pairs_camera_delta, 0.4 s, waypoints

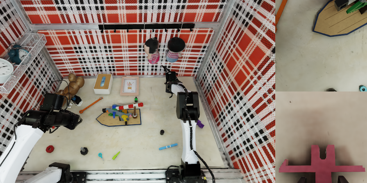R 280 -16 1129, 30 9 95, 95 4 -30, 35. L -308 145 747, 21 21 95, 91 32 -27, 29. Camera 879, -1 -64 -77

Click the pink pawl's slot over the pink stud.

R: position x=-1 y=-3 z=-1 rotation rx=+0.5 ry=+0.0 rz=-0.1 | L: position x=+0 y=+0 z=+0 rotation rx=+0.1 ry=+0.0 rz=+0.0 grip=+1
